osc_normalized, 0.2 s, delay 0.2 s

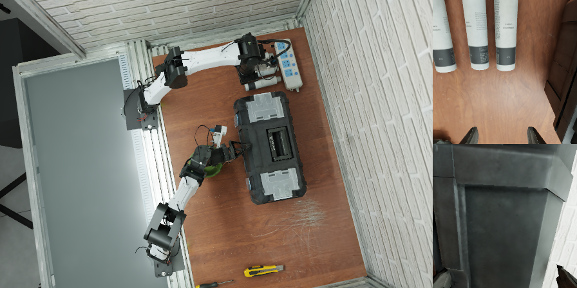R 371 58 151, 97 16 -17, 15 8 98, 94. L 417 342 157, 3 0 -100, 13 -99 0, 46. Camera 260 -65 1332, 1 13 -99, 99 -12 -1

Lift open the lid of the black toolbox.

[0.079, 0.002, 0.143, 0.001, 0.001, -0.004, -1.00, 0.002, -0.003, 0.006, 0.001, -0.005, 0.000, 0.03]
